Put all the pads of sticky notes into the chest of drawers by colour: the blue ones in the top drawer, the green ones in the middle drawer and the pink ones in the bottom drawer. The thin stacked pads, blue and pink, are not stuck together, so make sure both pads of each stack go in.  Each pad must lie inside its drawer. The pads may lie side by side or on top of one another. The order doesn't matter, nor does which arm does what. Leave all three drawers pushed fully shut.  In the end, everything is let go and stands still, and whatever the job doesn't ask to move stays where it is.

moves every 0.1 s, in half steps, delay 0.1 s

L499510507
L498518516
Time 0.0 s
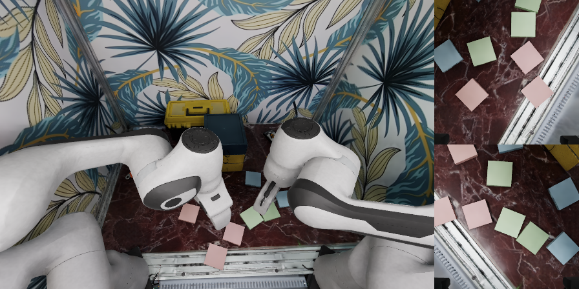C551 R546643315502600499559500581078e638557248 L494642307499600499552500415078e397556248

L495546537500496500500
L491574559501494502500
L485608590499484503500
L482632611499476503500
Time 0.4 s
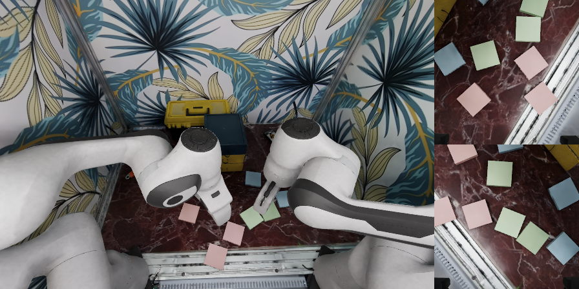C551 R546643315502600499559500581078e638557248 L495646311501600500555500417078e401554250

L480646627497466503500
L481652635498460505500
L484656636498454505500
L488654641499450507500
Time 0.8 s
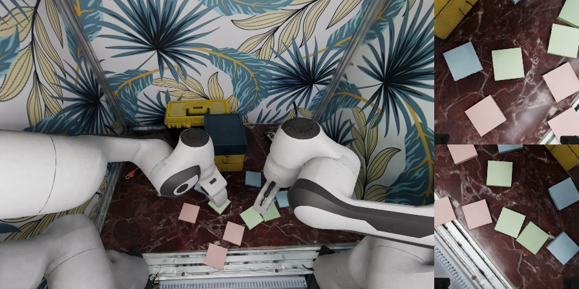C551 R546643315502600499559500581078e638557248 L491665329503600500569498428078e417550262

L494658640497448508500
L498662639496448506500
L502664622496454506500
L501668605498460505500
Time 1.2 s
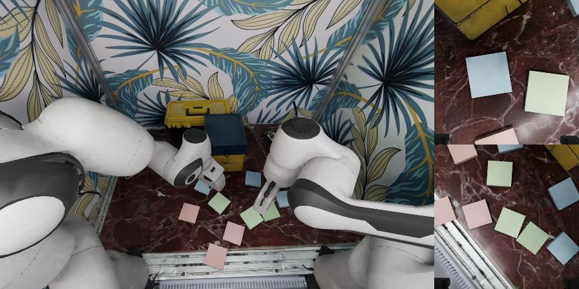C551 R546643315502600499559500581078e638557248 L489685347502600501585499447078e438552282

L504654573497472503500
L506638548499482503500
L510606526498490501500
L511576515
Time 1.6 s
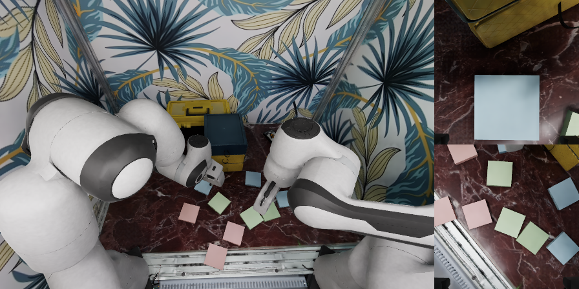C551 R546643315502600499559500581078e638557248 L488705358500600501592500460078e454562299

L509546509
L506526508
L505514506
L504510505
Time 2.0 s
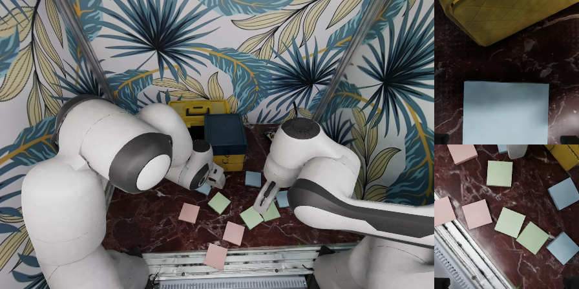C551 R546643315502600499559500581078e638557248 L488711359499600501592501461078e458566304

L503510503
L501510502
L500510500
L500510500
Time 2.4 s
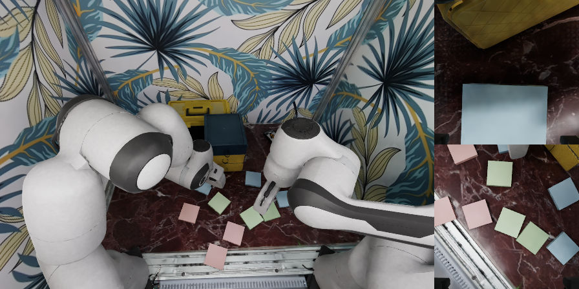C551 R546643315502600499559500581078e638557248 L489711359500600500592500462078e458567305

L501506502
hold
hold
hold
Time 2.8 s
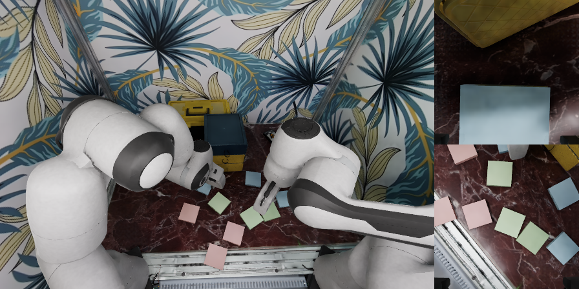C551 R546643315502600499559500581078e638557248 L489713359500600500592500461078e459568306

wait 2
L498502501
L498506501
L498510501
L498512501
L500514500
L500516500
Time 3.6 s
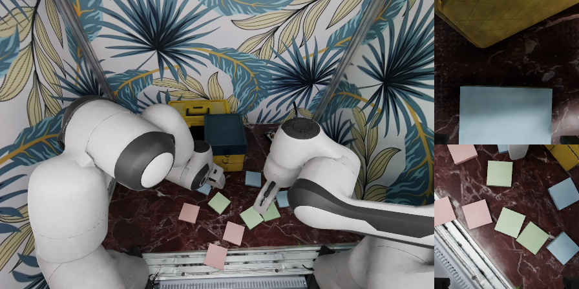C551 R546643315502600499559500581078e638557248 L489713359500600500592500461078e459568306

L501514502
L501512502
L501508502
L501504502
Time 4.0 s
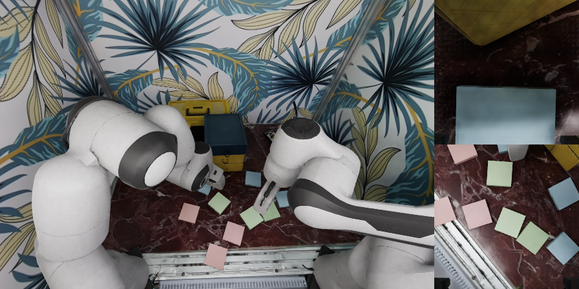C551 R546643315502600499559500581078e638557248 L489715359500600500592500461078e460569307

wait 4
L500504500
L500506500
L500506500
L500508500
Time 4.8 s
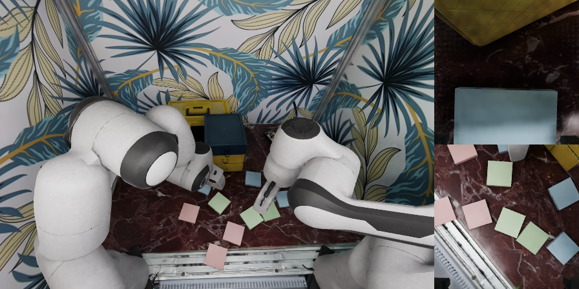C551 R546643315502600499559500581078e638557248 L489716359500600500592500461078e460570308

L500508500
L500508500
L500508500
L501508502
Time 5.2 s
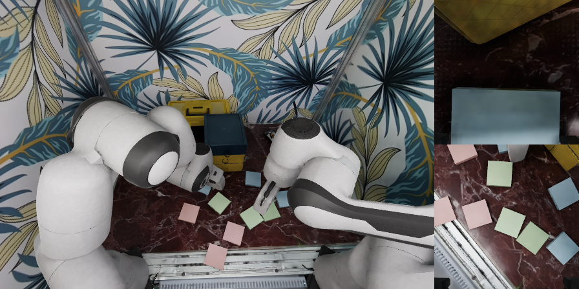C551 R546643315502600499559500581078e638557248 L489717359500600500592500461078e460571309

L501506502
L501504502
hold
hold
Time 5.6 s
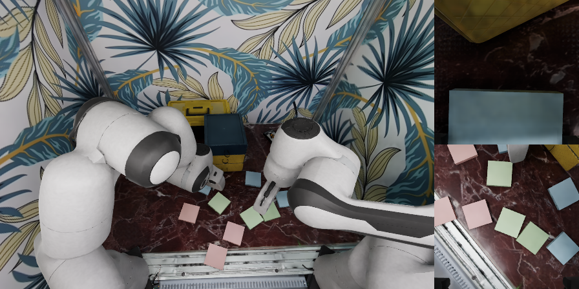C551 R546643315502600499559500581078e638557248 L489718359500600500592500461078e461571309

R495506509500500500470 L500500500500502500492
R490510517500500500470 L500500500500502500492
R473526543501506502486 L499486498
R459540566503510503507 L499474498
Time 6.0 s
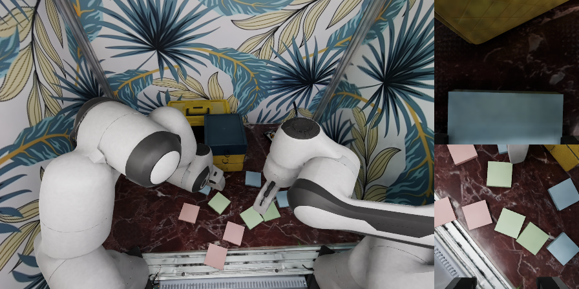C551 R545643316501600499559500581043e636556249 L489718360500600500592500461074e461571309

R444558595509532509500 L496446500
R433572615515552515500 L491418500500500500506
R430580623522570519500 L465400500499504503500
R429582621528580518500 L438390499497508503500
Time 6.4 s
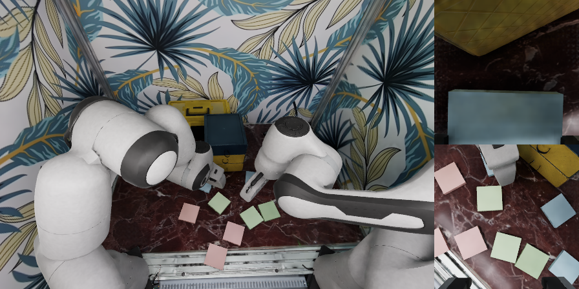C551 R538649328493600506572501570048e626552255 L489714362501600501592499461074e459569307

R432576609529578516500 L393388500497512503500
R434568597530572513500 L358388500497516503500
R439560584525562511500 L336394501497518503500
R443554578522556510500 L329398499497518503500
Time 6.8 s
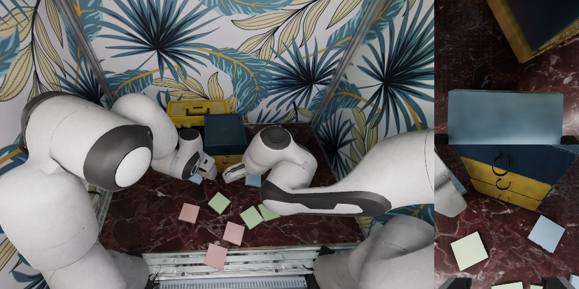C551 R530658343491596526593499538048e610550265 L477701366501600502590500456074e449561300

R445552577517546508500 L354408492496514502500
R445550577514540507500 L382416485496512502500
R445552577510528507500 L422434478496508502500
R443554578507522506500 L450450476496506502500
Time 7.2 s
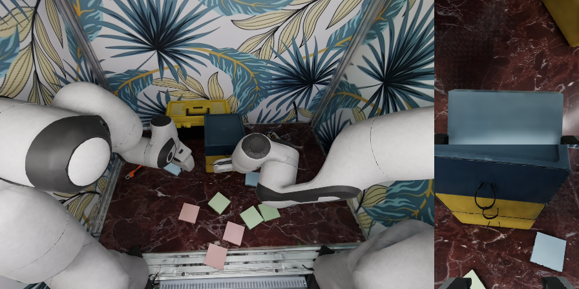C551 R524664354496592538599498515048e599551276 L455689370501600502587500451074e436554293

R451548563503514503500 L473468473495504502500
R461540550501508502500 L484482474495504502500
R475528533 L489488474495502502500
R486518522 L489492476
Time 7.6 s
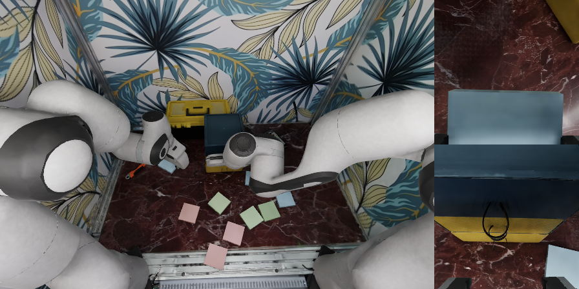C551 R518670361497591540600500509048e593554287 L451685370501600502587500450074e433552289

R493510514 L489492476
R498508510 L489490476
R500506509 L491490480
R501508506 L496490486
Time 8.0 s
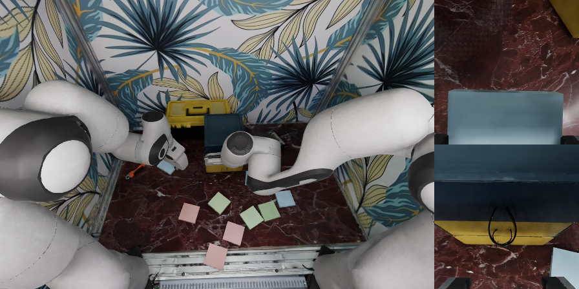C551 R516670363496591540600500509048e592555289 L450685368500600500586500449074e432552288

R501508506 L500494491
R500506504 L505498496
R499504503 L504502498
L504502500
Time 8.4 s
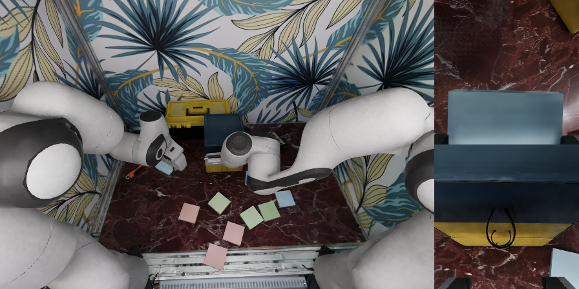C551 R516671364497591540600500508048e592555290 L450683367500600500586500449074e430551286

L502504504
L500502504
L500502504
L500502504
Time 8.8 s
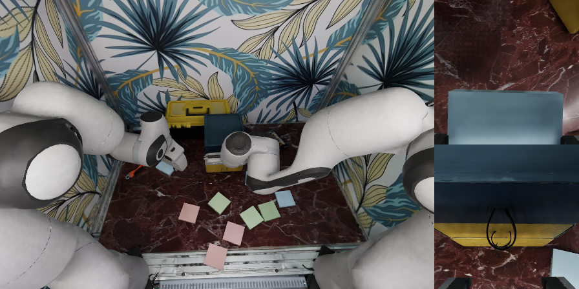C551 R516672364497591540600500508048e591556291 L450683366500600500586500449074e431551286

L500502504
L500502504
L500502504
R499504507 L500502504
R497510517500502500500 L500502504
R492516532 L500502504
R489524544498504501500 L500502504
R490522551 L500502504
R490518552
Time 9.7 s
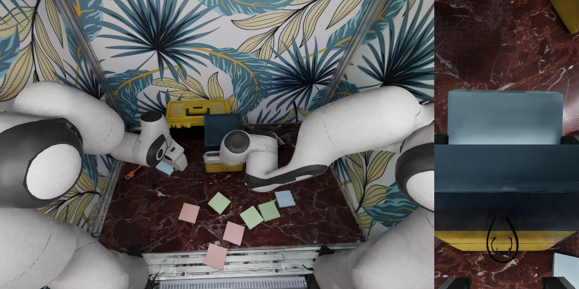C551 R516673367498591541600500507048e590557293 L450683367500600500586500450074e431551286

R492512547
R495508542
R495504528
R497504519
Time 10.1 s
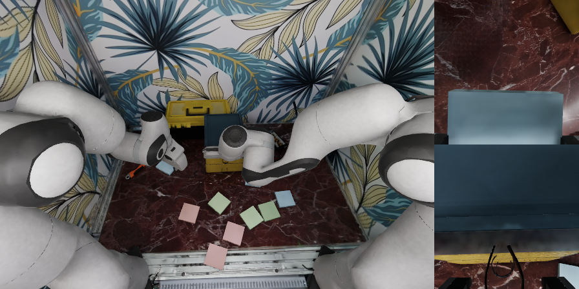C551 R515674373498591540600501504048e589559297 L450684367500600500586500450074e431552286

R498504510499496498495
R499504507499496498495
R501502506499496498493
R501502506499496498493
